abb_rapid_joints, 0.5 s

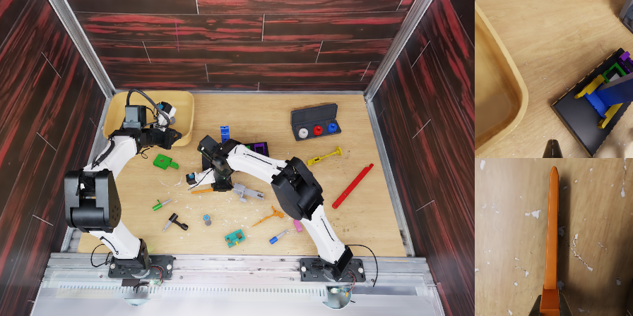R joints 50 129 103 -55 -12 -49, 272 75 31, -7 23 -97, 98 17 -3, 11. L joints 0 97 66 -22 35 12, 423 211 140, 49 -57 -66, -50 -80 32, 0. Camera -137 -15 981, 49 2 -87, 2 -100 -1
T_ROB_R: MoveAbsJ [49.5,129.5,102.5,-55.1,-11.8,-49.3], vmax, fine, tool0;
T_ROB_R: g_MoveTo 11.3;
T_ROB_L: MoveAbsJ [-0.3,97.4,66.3,-21.7,35.0,12.3], vmax, fine, tool0;
T_ROB_L: g_MoveTo 0.0;

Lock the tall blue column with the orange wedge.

T_ROB_R: MoveAbsJ [52.1,121.8,98.2,-52.2,-5.5,-22.2], vmax, fine, tool0;
T_ROB_R: g_MoveTo 0.0;
T_ROB_L: MoveAbsJ [0.1,95.6,67.7,-25.1,33.5,12.0], vmax, fine, tool0;
